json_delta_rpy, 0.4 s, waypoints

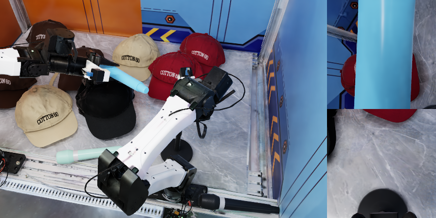R 161 -299 209, 56 28 -78, 36 -93 -7, 40. L 257 -61 241, 39 -83 -40, -58 12 -81, 41. Camera -423 -351 881, 65 12 -75, 19 -98 0

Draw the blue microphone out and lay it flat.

{"right": {"position": {"x": -8.4, "y": -0.6, "z": -13.0}, "rotation": {"roll": 0.3, "pitch": 4.1, "yaw": -1.2}, "grip": 0.20}, "left": {"position": {"x": -45.6, "y": 42.1, "z": -2.9}, "rotation": {"roll": 3.2, "pitch": 10.1, "yaw": 10.6}, "grip": 0.20}}
